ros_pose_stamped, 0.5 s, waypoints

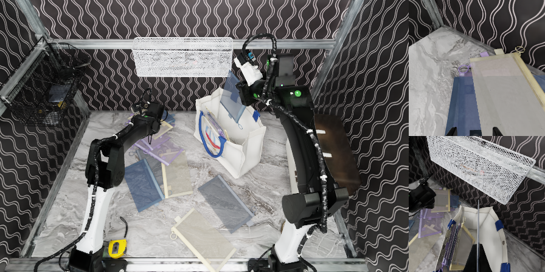R 468 -170 408, 76 46 -46, 58 -81 14, 2. L 582 238 59, 54 47 -69, 62 -78 -5, 43. Camera -129 -55 885, 63 0 -78, 0 -100 0
right_pose: {position: {x: 0.4679, y: -0.1704, z: 0.4078}, orientation: {x: -0.802, y: -0.295, z: -0.509, w: 0.102}}
right_gripper: {position: 0.0022}
left_pose: {position: {x: 0.5818, y: 0.2381, z: 0.0592}, orientation: {x: -0.871, y: -0.295, z: -0.363, w: 0.149}}
left_gripper: {position: 0.0431}

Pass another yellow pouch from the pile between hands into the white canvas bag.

right_pose: {position: {x: 0.4828, y: -0.1529, z: 0.3446}, orientation: {x: -0.825, y: -0.307, z: -0.469, w: 0.079}}
right_gripper: {position: 0.0000}
left_pose: {position: {x: 0.5886, y: 0.2330, z: 0.0217}, orientation: {x: -0.878, y: -0.284, z: -0.362, w: 0.134}}
left_gripper: {position: 0.0425}
